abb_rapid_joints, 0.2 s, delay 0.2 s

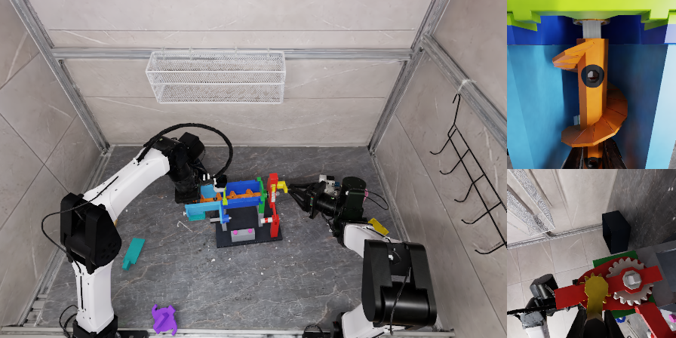R joints -4 89 37 33 -57 86, 384 -192 188, 58 80 -17, -25 -2 -97, 16. L joints -26 118 109 -76 6 56, 369 108 147, 4 -14 -99, -99 -14 -2, 17. Camera -115 -77 873, 65 1 -76, 1 -100 0
T_ROB_R: MoveAbsJ [-4.2,88.6,37.4,33.2,-57.0,85.6], vmax, fine, tool0;
T_ROB_R: g_MoveTo 15.6;
T_ROB_L: MoveAbsJ [-25.8,117.8,109.3,-76.4,6.0,56.3], vmax, fine, tool0;
T_ROB_L: g_MoveTo 17.3;

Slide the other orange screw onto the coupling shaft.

T_ROB_R: g_MoveTo 13.0;
T_ROB_L: MoveAbsJ [-27.2,119.4,111.7,-77.0,5.5,55.1], vmax, fine, tool0;
T_ROB_L: g_MoveTo 0.0;
